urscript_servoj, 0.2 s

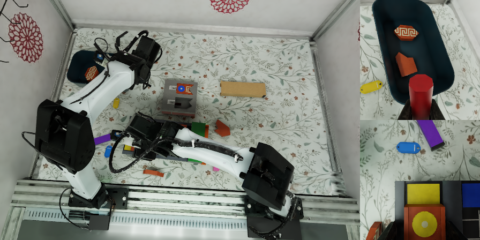R joints 66 121 93 -36 -10 -17, 179 175 76, 4 48 -88, 100 -7 0, 59. L joints -21 111 87 -49 -42 -91, 433 256 144, 46 53 -71, 89 -34 31, 20. Camera 25 37 800, 34 0 -94, 5 -100 2
servoj([1.1444, 2.1199, 1.6215, -0.6238, -0.1771, -0.2881]) # right
rq_move(92) # right
servoj([-0.3692, 1.9333, 1.5133, -0.8470, -0.7252, -1.5846]) # left
rq_move(201) # left

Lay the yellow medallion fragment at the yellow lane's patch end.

servoj([1.1403, 2.1181, 1.6267, -0.6316, -0.1834, -0.2862]) # right
rq_move(245) # left
